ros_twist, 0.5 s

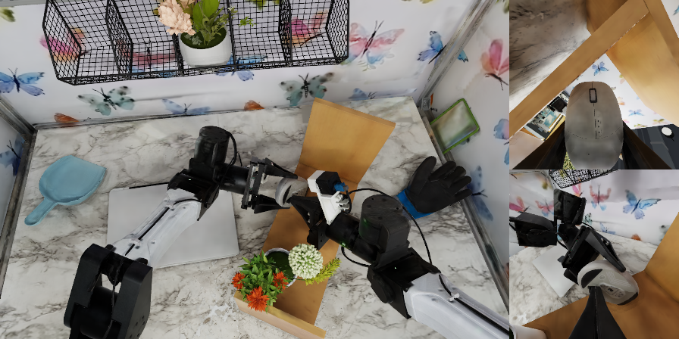R 391 -115 155, 70 64 -33, 62 -77 -17, 0. L 427 -103 136, -30 -95 -12, 69 -30 66, 63. Camera 151 1 767, 47 -6 -88, -12 -99 0

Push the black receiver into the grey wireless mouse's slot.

right_twist: {linear: {x: 0.001, y: 0.007, z: -0.003}, angular: {x: 0.00, y: 0.00, z: 0.00}}
right_gripper: {position: 0.000}
left_twist: {linear: {x: -0.049, y: -0.027, z: 0.021}, angular: {x: -0.05, y: -0.01, z: -0.17}}
left_gripper: {position: 0.050}
